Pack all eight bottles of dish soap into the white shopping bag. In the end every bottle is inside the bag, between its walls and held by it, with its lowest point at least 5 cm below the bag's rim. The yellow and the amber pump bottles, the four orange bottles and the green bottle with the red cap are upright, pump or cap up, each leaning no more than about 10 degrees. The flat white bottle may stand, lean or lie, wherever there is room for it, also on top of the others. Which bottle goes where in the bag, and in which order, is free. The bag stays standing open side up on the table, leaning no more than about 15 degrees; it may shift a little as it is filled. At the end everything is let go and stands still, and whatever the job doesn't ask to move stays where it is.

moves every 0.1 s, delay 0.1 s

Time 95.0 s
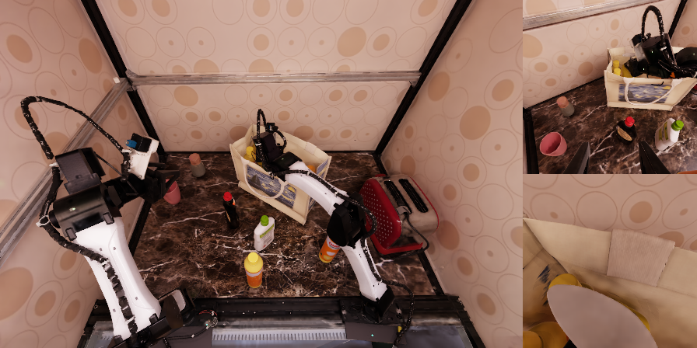C551 R510667421500543590600502499035 L443617347547540579586500449047

R502516493494498498490
R502519492493498497490
R502520491493498497490
R502520492493498497490
R503519492493498497490
R503519492493498497490
R503519492493498497490
R502519492493498497490
R502519492493498497490
R502519493493498497490
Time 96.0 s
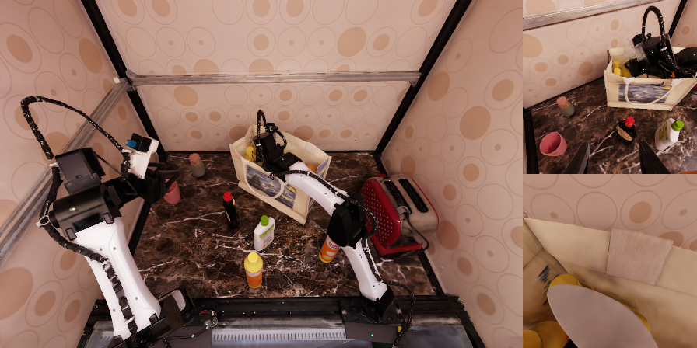C551 R510667421500543590600502499035 L443617347547540579586500449047

R502519493493498496490
R501518494493498496490
R501518495493498496490
R501518495493498496490
R501518495493498496490
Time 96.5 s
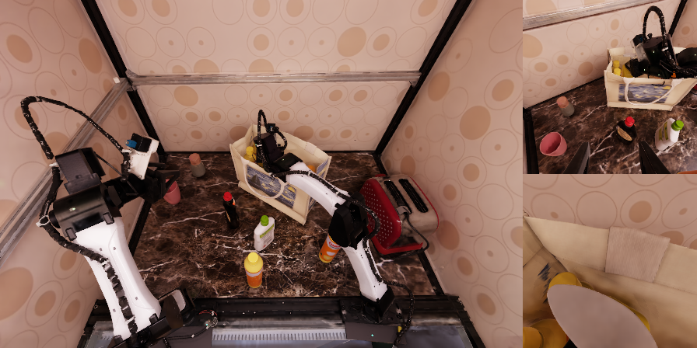C551 R510667420499543590600502500035 L443617347547540579586500449047

R501517495494499496490
R501517496494499496490
R502516497495499496490
R502516497495500497490
R502516498496500497490
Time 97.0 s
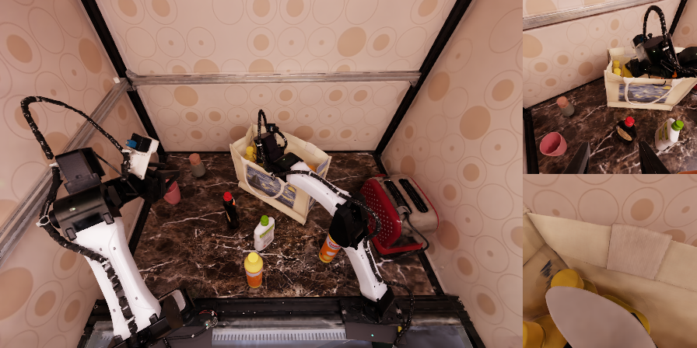C551 R510667420498545589600502501035 L443617347547540579586500449047

R501515498496500497490
R502515498496500497490
R501515498496500497490
R501514498496500497490
R501513499497500497490
R501513499497500497490
R501513499497500497490
R501513499497500497490
R501500500500500500517 L500500500500500500517
R500487501503501502517 L500500500500500500517
R500475501506501504516 L500500500500500500509
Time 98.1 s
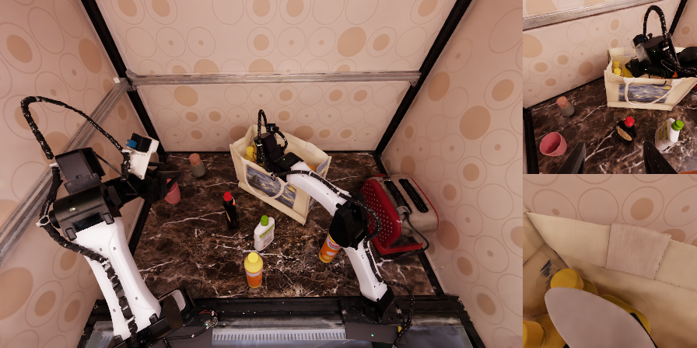C551 R510667419498545589600502501043 L443617347547540579586500449059

R499461502511502507500
R499456500511501507500 L504506501499498500500
R498453496511501507500 L507511503497497500500
R500444490511500507500 L511519506495495500500
R501438486511499507500 L511522509495492501500
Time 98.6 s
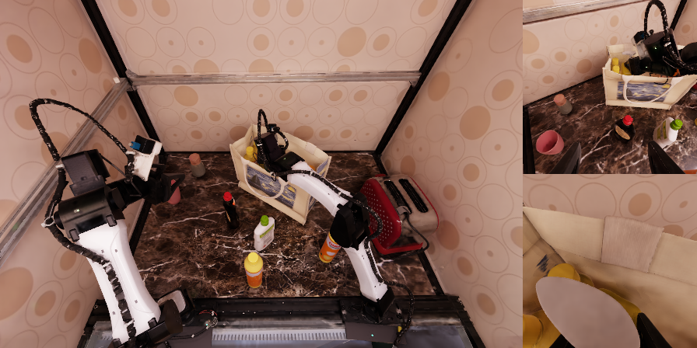C551 R511666417499548588600502501051 L446621347547543577586498449063

R505430481511498508500 L511529513494488502500
R509425479512497508500 L509532516494484502500
R506435485512498508500 L502521515497485502500
R507439485511497508500 L498517516499483502500
R509444485510495506500 L499516517499483502500
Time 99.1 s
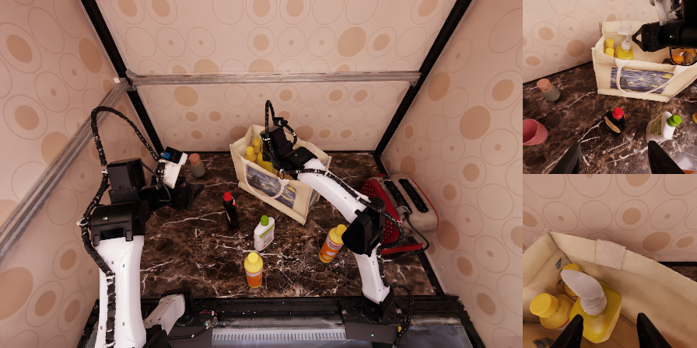C551 R515653409496547588600504503051 L454633349542551575589494455063

R511447483509495505500 L505520516498485501500
R516441481511494506500 L505521515499485501500
R520437481512493507500 L503521516499483502500
R522437480512492506500 L505521515500483502500
R515445490512494506500 L501511513502486501500
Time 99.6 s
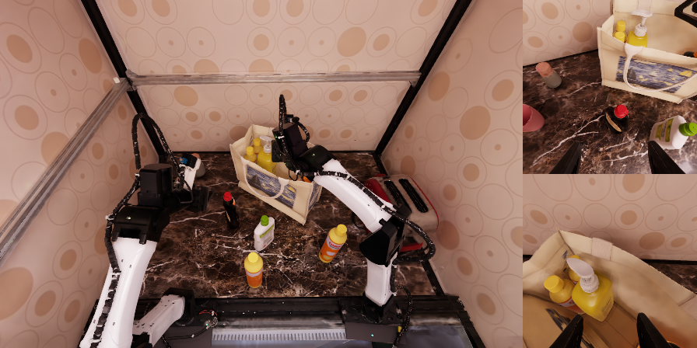C551 R523642398489549586599505510051 L460646353531559575594494466063

R516450490512494505500 L500513514502485501500
R518456488511493504500 L503515514501485501500
R524455484511492503500 L510522514500485501500
R518452490512493505500 L505517513500487501500
R519449489514493505500 L503519514501485501500
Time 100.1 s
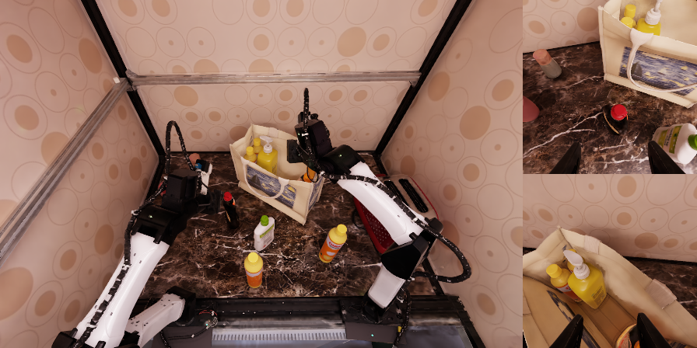C551 R534635390484550585599505516051 L465656355522563574597495476063

R520453487514492505500 L505519514501485502500
R526457484513491503500 L511525513500485502500
R518457490513493504500 L506518512501487502500
R518455489514492504500 L502516512501487502500
R520460487513491503500 L502513511502487501500
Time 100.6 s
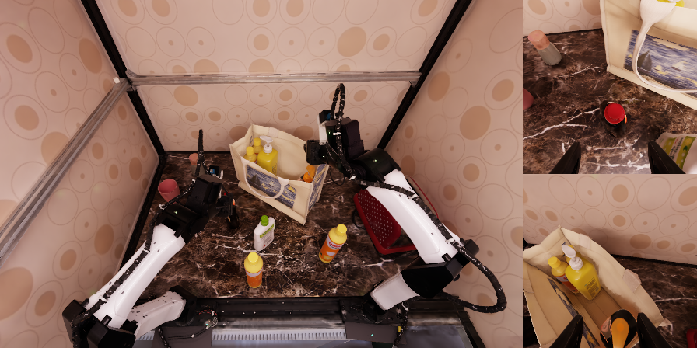C551 R544628382478548585597506522051 L469665358511567574599498487063

R526464483512490502500 L505516511502488502500
R519463489513492502500 L503513508502491502500
R516462487514491502500 L500509507502491502500
R518465486514490501500 L500505507503492501500
R524468483513489500500 L502507507502493501500
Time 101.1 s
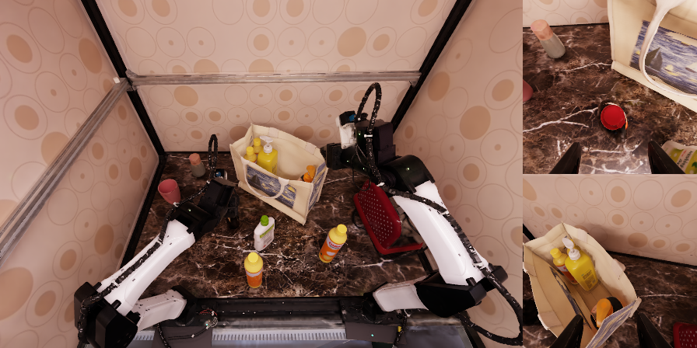C551 R555626374471550582595506530051 L472670360504568574600499495063

R529465480514489500500 L501506506502494502500
R526463478515488500500 L498504504502495502500
R523467479515487499500 L497501503502496501500
R522470479515487498500 L497500503502497501500
R523473479514486497500 L498500503502497501500
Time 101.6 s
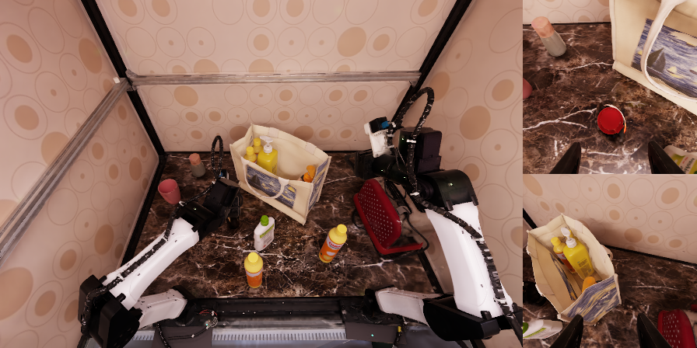C551 R572623363467549581594507535051 L473672360503568573600499497063

R519474481514486497500 L498500502502497501500
R516475481514486497500 L498500502502497501500
R512475482515486496500
R511475484515487496500
R505474489516488495500
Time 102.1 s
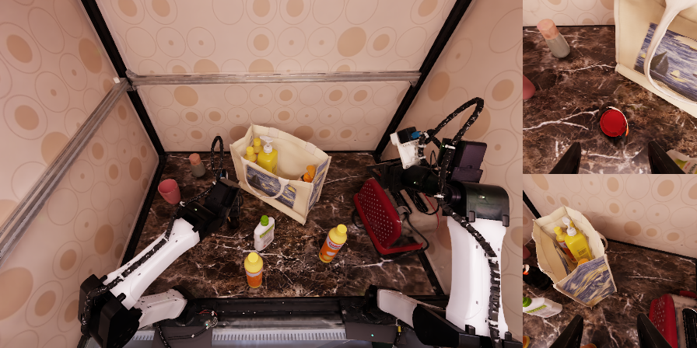C551 R583624354461549578591510540051 L472672361500566575600500500063

R502474492516489495500
R502473494516490494500
R504472495517492494500
R504472497517492493500
R504475499516493493500
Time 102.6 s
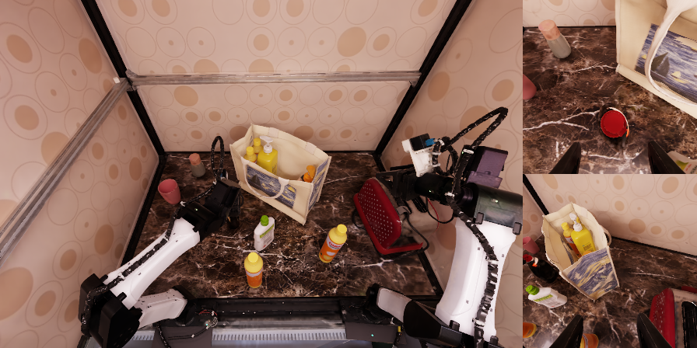C551 R586624349456548576589512544051 L472672361500566575600500501063

R502475502516493493500
R503476503516494493500
R504477503515494493500
R506477503515495493500
R504477504515495493500
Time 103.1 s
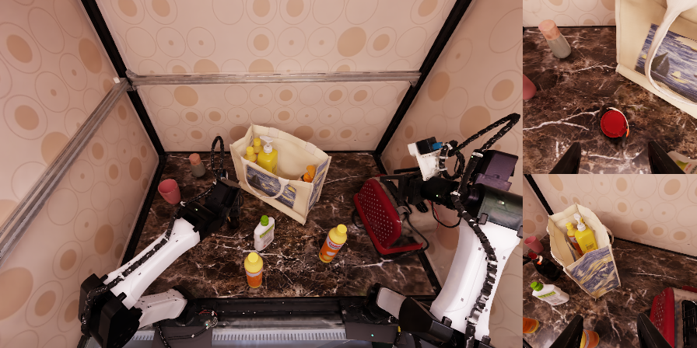C551 R588623346454546576588512546051 L472672361500566575600500501063

R502478506515495492500
R501478508515495492500
R502478508514496492500
R503479509514497492500
R503479509514497492500
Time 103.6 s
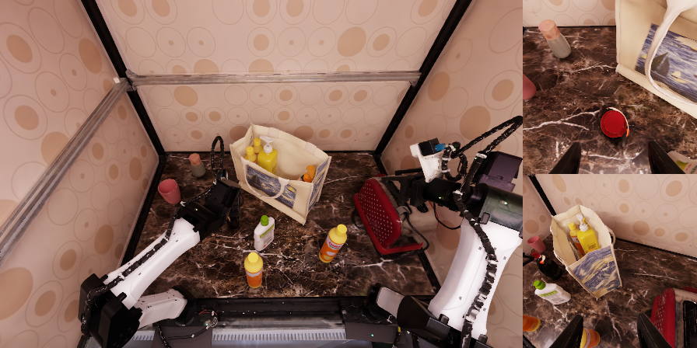C551 R587622346452545575587512548051 L472672361500566575600500501063

R504481509513498493500
R504483509512498493500
R504486508509499495500
R503490506507500496500
R503494505504500498500
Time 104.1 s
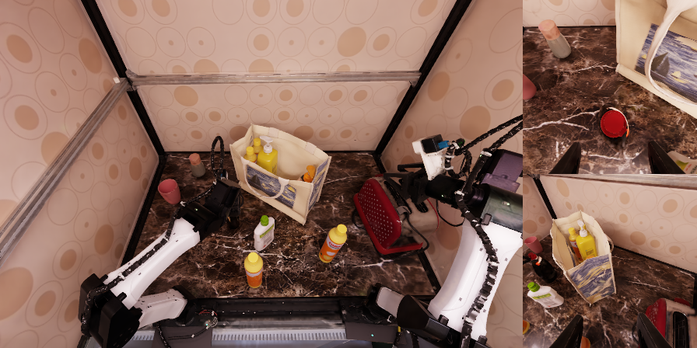C551 R588619347453541578586503551051 L472672361500566575600500501063

R502498503
hold
hold
R501502500
R501502500
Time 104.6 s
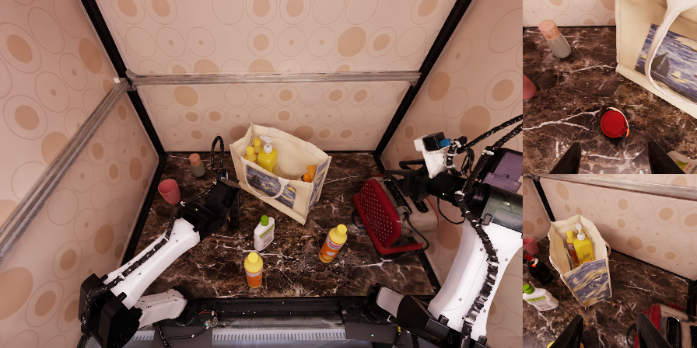C551 R588617348453539579586500551051 L472672361500566575600500501063

R500502500
R499502500
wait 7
L499506505499501501500
L499511509
L499514514
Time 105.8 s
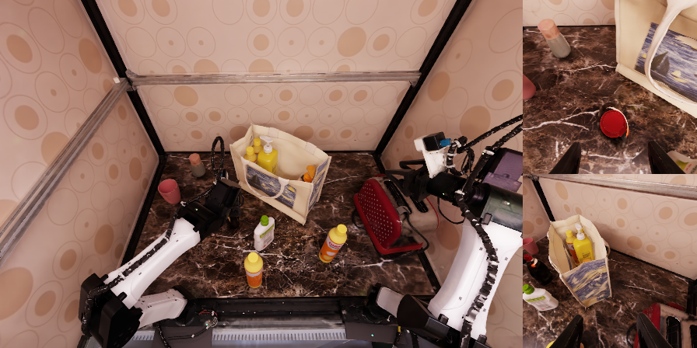C551 R589617348453539579586500550051 L473674361500567574600501500063

L498511516
L499506516
L500502514503500499500
L500501512503500499500
L499501512
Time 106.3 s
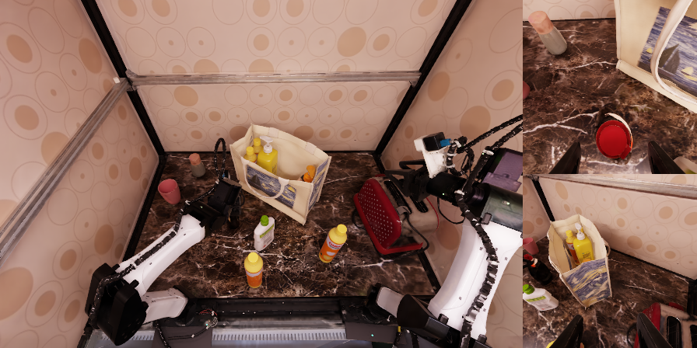C551 R589618348453539579586500550051 L473679365499568573600501500063

L498502511
L498502512
L498502510
L498500508
L498498506
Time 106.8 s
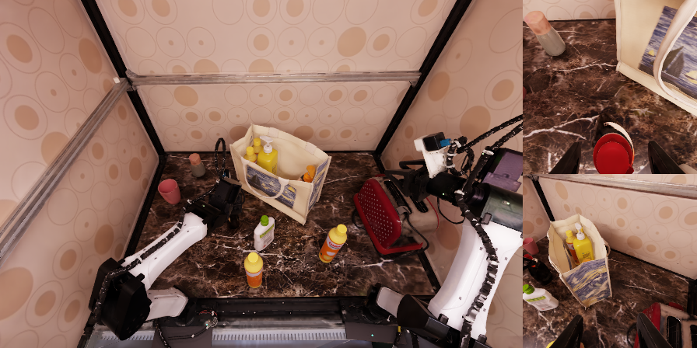C551 R589618348453539579586500550051 L472681368499568573600501500063

L498497505
L498497505
L499497504
L499498502
L500499501
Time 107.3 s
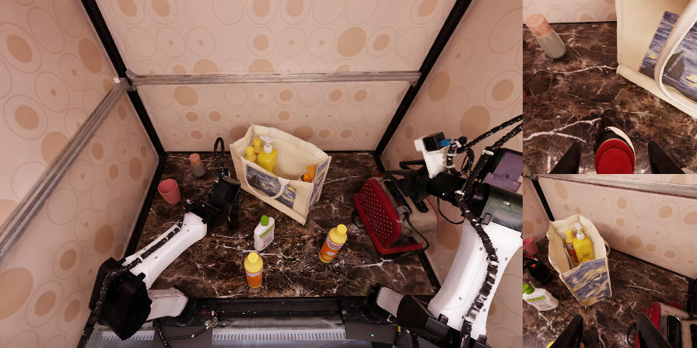C551 R589618348454539579587501550051 L472680369500567574600501500063

hold
hold
hold
L500500500500500500460
L500499500500500500460
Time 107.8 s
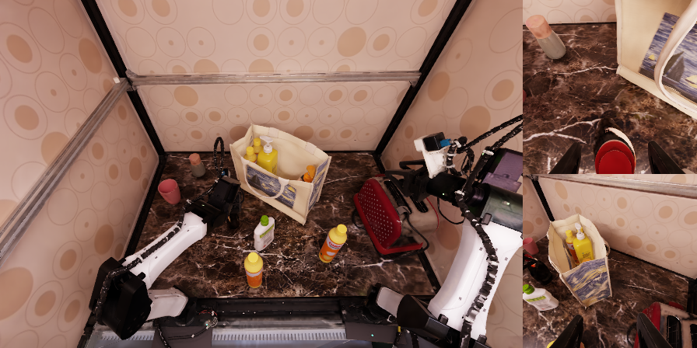C551 R589618348454539579587501550051 L472680369500567574600501500045

L500499500500500500460
L500499500501500500472
L500499500501500500475
L500499500501500500476
L500499500501500500476
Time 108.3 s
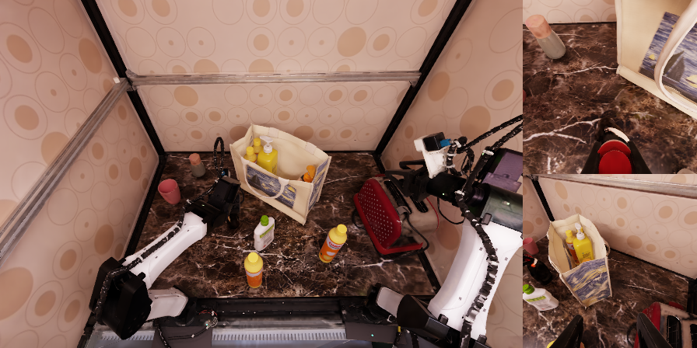C551 R589618348454539579587501550051 L472680369500567574600501500025

L500499500501500500476
L501492504504499499490
L502484509507498498490
L501484508506498498490
L501485508506498498490
L501485508506498498490
L502485508506499498490
L501485508506498498490
L502485508506498498490
L502485508506498498490
L501485508506498498490
L500485508506498498490
L501486507506499498490
L501487506505499498490
L502489504504499498490
L501491503503500498490
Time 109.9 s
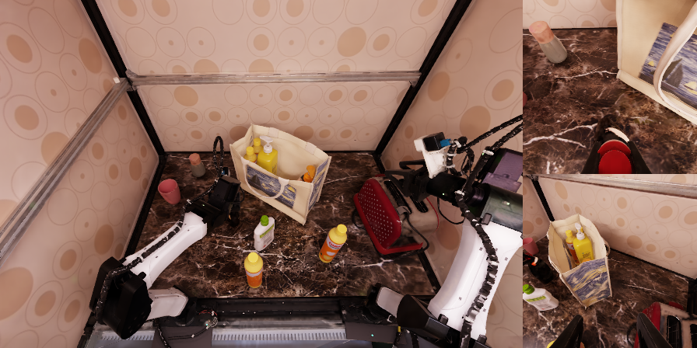C551 R589618348454539579587501550051 L472678371499564577600500501025

L500494501
L500497500
hold
hold
L501492495498504501490
L501486491496507503490
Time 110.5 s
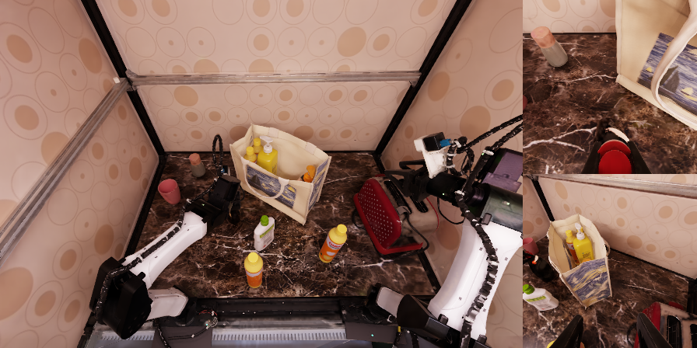C551 R589618348454539579586501550051 L472677371499563578600500501024

L502471488496511503490
L503461485495513503490
L504453482496515503490
L506451480496517503490
L508454478496518504490
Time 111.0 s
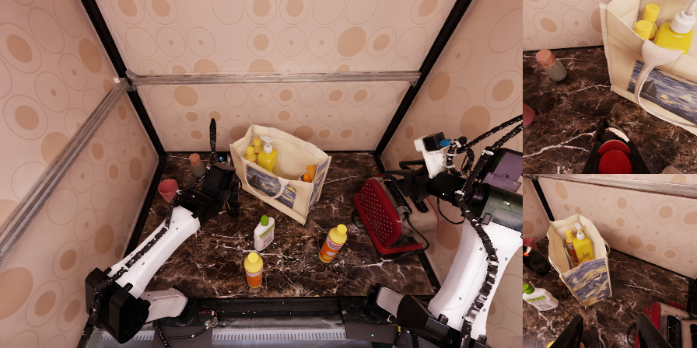C551 R589618348454539579586501550051 L474659370507561579600500491024

L508456477496518504490
L510458477496519505490
L513459478497520505490
L516461480498520505490
L519466484498521506490
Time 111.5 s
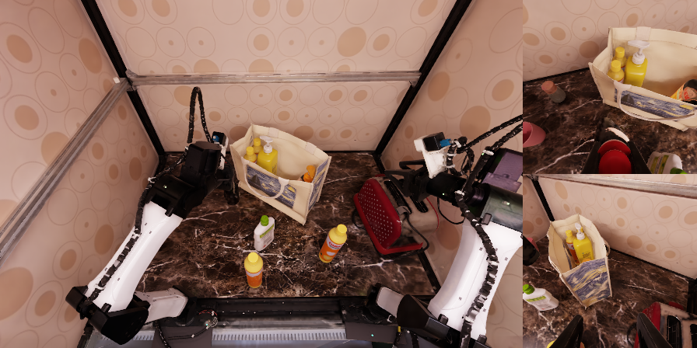C551 R589618348454539579586501550051 L476629363522554581596503472024

L522470488499521507490
L524470490500521507490
L528469494503521507490
L531467497506522507490
L537469503509522507490
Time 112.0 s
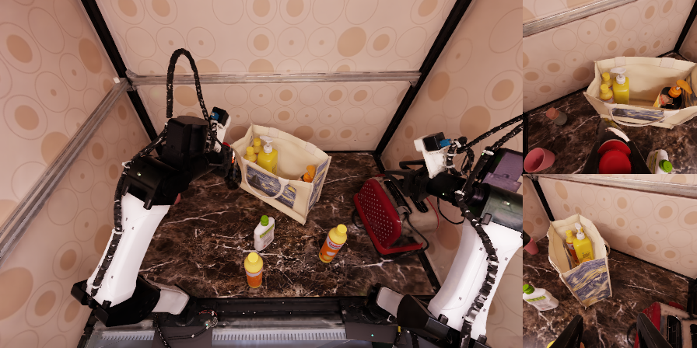C551 R589618348454539579586501550051 L481608361535546581589511456024

L541472510512522507490
L546480517513522507490
L548486522513521507490
L544489521511518505490
L546491524512518503490
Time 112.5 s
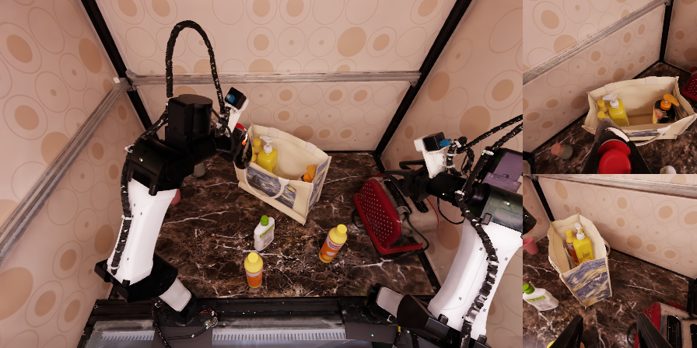C551 R589618348454539579586501550051 L491598366546538580578525443024

L548493526512518501490
L545494523511516500490
L545503525507515499490
L544511526504515499490
L541514524502514498490
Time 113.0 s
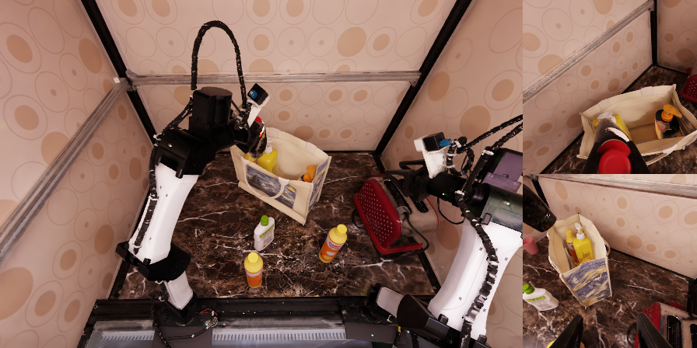C551 R589618348454539579586501550051 L501600374553535577571531437024

L537517521500513498490
L532518518499511499490
L528518515499510499490
L525517513499510499490
L522513510500509499490
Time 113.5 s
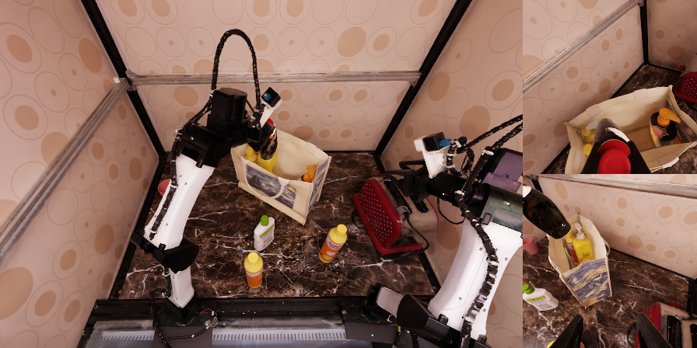C551 R589618348454539579586501550051 L509607380558539572567528431024

L521512509500509499490
L519512510500508499490
L519514510500507500490
L518515510499507500490
L518516510499507500490
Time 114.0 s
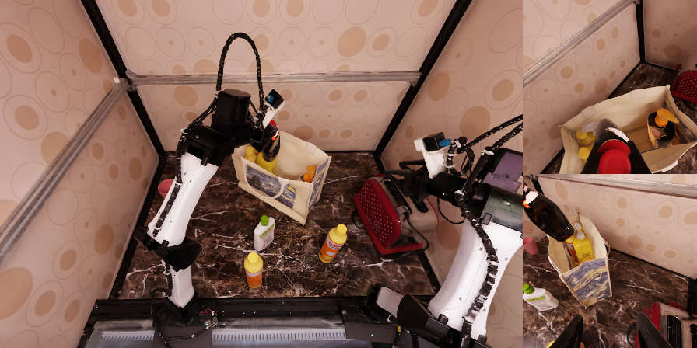C551 R589618348454539579586501550051 L511610382559540570565527429024

L518516510499507500490
L516513509499506500490
L515511508500506499490
L515508506500506499490
L514506505501506499490
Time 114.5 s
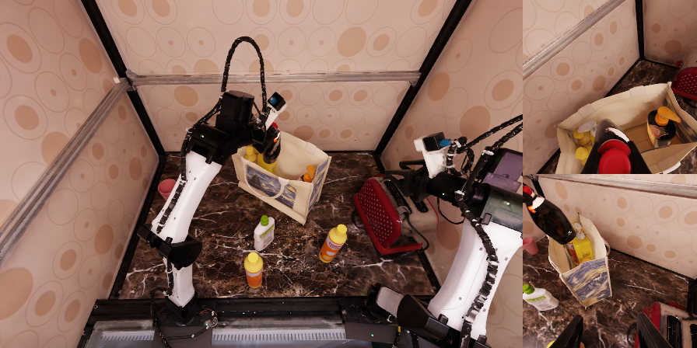C551 R589618348454539579586501550051 L512613383559543568564526428024

L513504504501506498490
L513504504501506498490
L512505504501506499490
L509504503500504500490
L505503502
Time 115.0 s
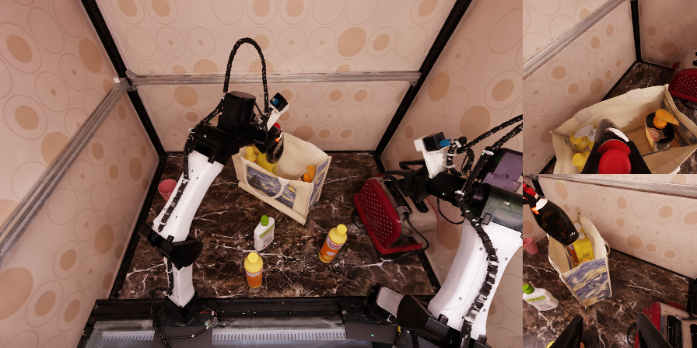C551 R589618348454539579586501550051 L515614384562542566561526425024

hold
L499496498
L498493497
L498493497
L502500499499502499490
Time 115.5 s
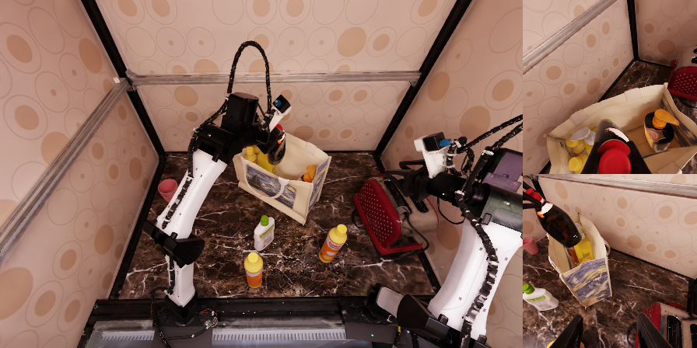C551 R589618348454539579586501550051 L516616385563543565560526425024

L507509501497504499490
L514524505493506500490
L519537510490507500490
L517538511490505501490
L517545513488505502490
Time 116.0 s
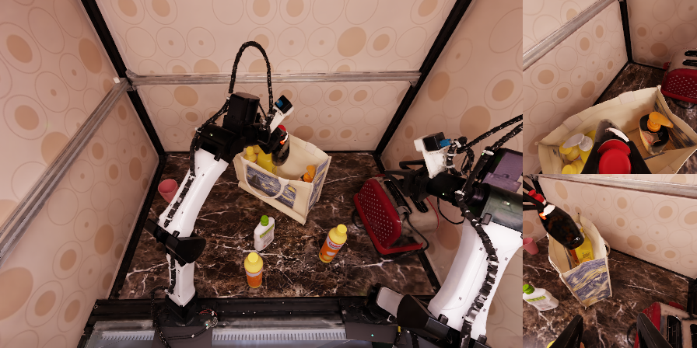C551 R589618348454539579586501550051 L520620386568544559556522420024

L517548513487505503490
L515544511488505502490
L516546510488506502490
L516546509489506502490
L514541506490506502490
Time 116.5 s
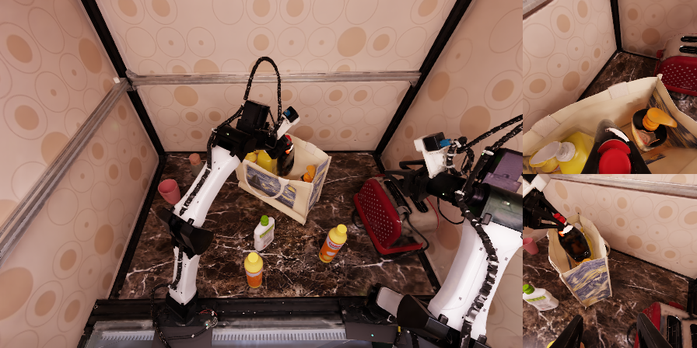C551 R589618348454539579586501550051 L526634390569552550551515415024

L515547507489506502490
L516552507488506503490
L514550506488505503490
L514554505488505503490
L514555503487506503490
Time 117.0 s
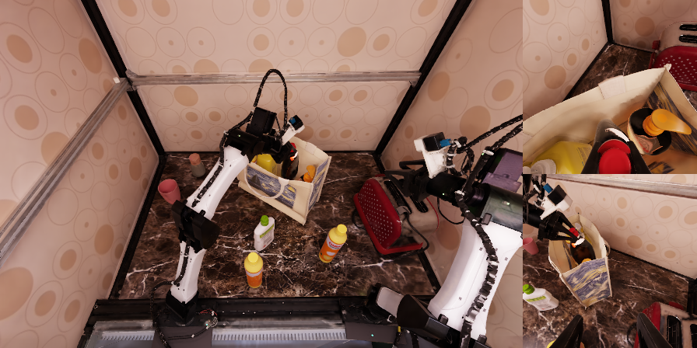C551 R589618348454539579586501550051 L531647395570557542546509412024

L513549500488506503490
L513551501489505503490
L512550500489505504490
L511544498490504503490
L510541497491504503490
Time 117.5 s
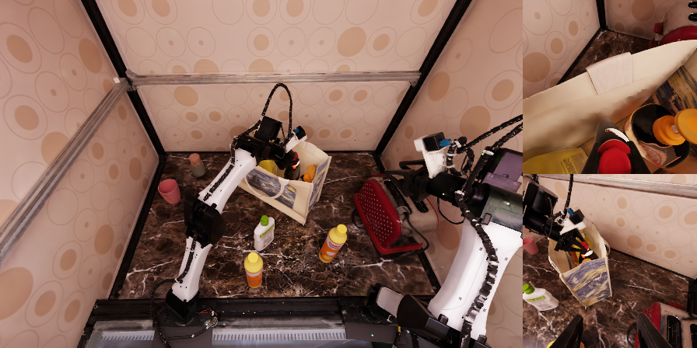C551 R589618348454539579586501550051 L535662398570562536542504409024

L507536496492503503490
L506532494492503503490
L505532493492503503490
L505531493492503503490
L505531493492503503490
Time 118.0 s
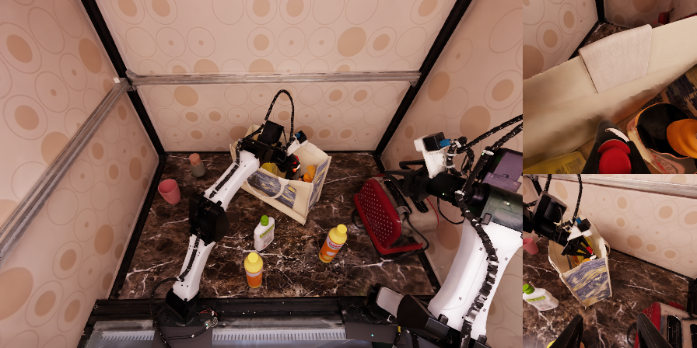C551 R589618348454539579586501550051 L537668400569563534542504409024

L505530493492502503490
L505529493492502503490
L505529494493502503490
L505528494493502503490
L505525493494502502490
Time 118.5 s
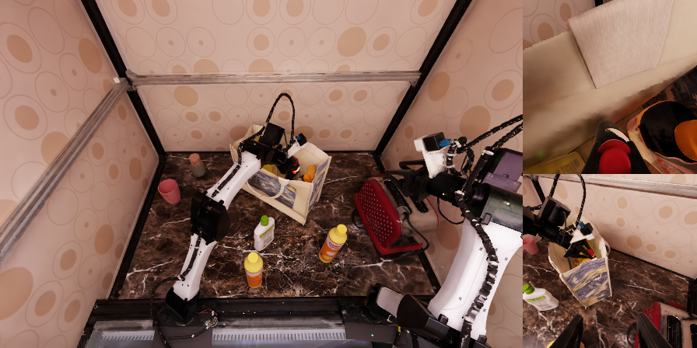C551 R589618348454539579586501550051 L537671401569565533541502409024

L504522493494502502490
L504520493495502502490
L504517492495502502490
L504517492495502502490
L504517492495502502490
